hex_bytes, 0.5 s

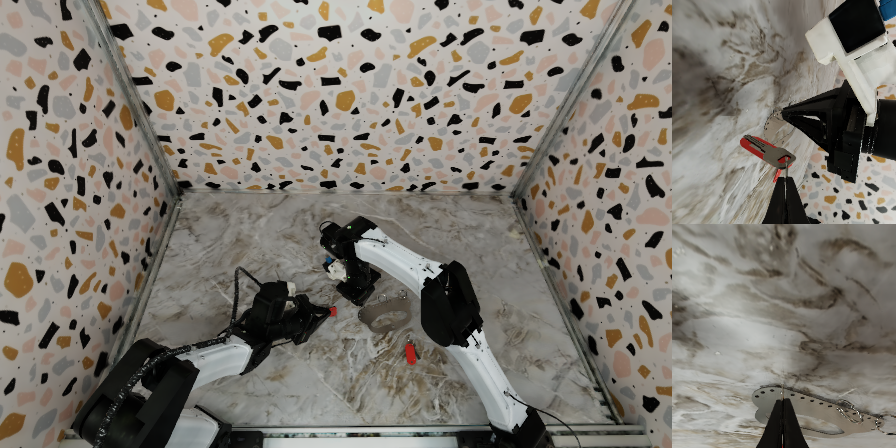R 85 844 442, 13 98 -14, 68 1 73, 2. L -5 794 387, 74 48 47, 36 -87 34, 2. Camera 875, 2 77 64, 100 -2 0

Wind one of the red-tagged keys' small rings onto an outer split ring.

7F47FE80E8007EC7F2EFE800800800800800800FFF
